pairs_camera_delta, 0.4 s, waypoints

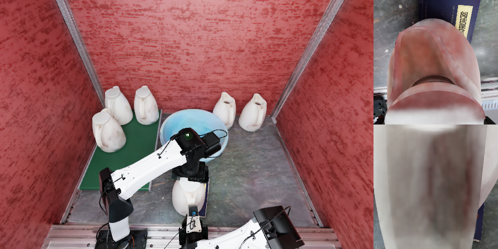R 16 369 685, -7 -24 97, 100 -4 6, 23. L 13 210 665, 0 65 76, 99 9 -8, 76. Camera 867, 3 -67 -74

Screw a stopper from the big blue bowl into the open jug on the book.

R: position x=+0 y=+0 z=+0 grip=-23 | L: position x=+1 y=+9 z=+10 rotation rx=-1.7 ry=+7.9 rz=+12.4 grip=-40
